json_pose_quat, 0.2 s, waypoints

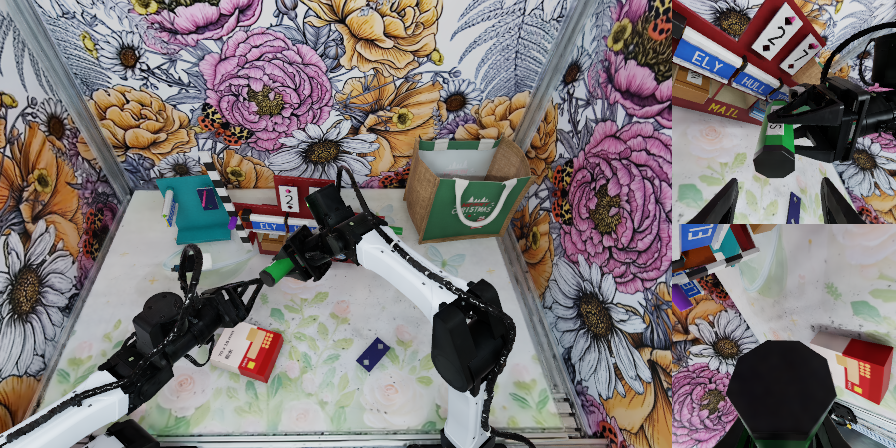R 340 45 196, 12 72 -68, -49 -55 -68, 38. L 273 105 219, 76 -63 -18, -35 -63 70, 59. Camera -135 -58 885, 65 -1 -76, -1 -100 1
{"right": {"position": [0.340, 0.045, 0.196], "rotation": [0.398, -0.879, 0.258, 0.046], "gripper": 0.038}, "left": {"position": [0.273, 0.105, 0.219], "rotation": [0.431, 0.767, 0.036, 0.474], "gripper": 0.059}}

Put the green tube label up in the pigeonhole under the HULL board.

{"right": {"position": [0.345, 0.048, 0.209], "rotation": [0.418, -0.875, 0.241, 0.034], "gripper": 0.027}, "left": {"rotation": [0.432, 0.766, 0.037, 0.474], "gripper": 0.058}}
